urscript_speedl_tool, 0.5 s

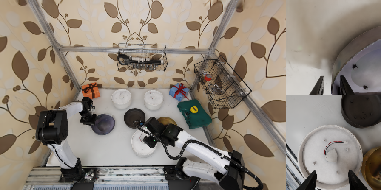R 45 711 282, -36 89 27, 60 -1 80, 54. L -372 832 436, 0 100 1, 100 0 4, 27. Camera 863, 2 75 66, 100 -2 0

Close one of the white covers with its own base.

speedl(in_tool([0.163, 0.044, 0.016, 0.53, 0.48, 0.37]), a=5) # right
rq_move(89) # right
speedl(in_tool([-0.011, 0.001, -0.022, 0.00, -0.04, 0.00]), a=5) # left
rq_move(255) # left
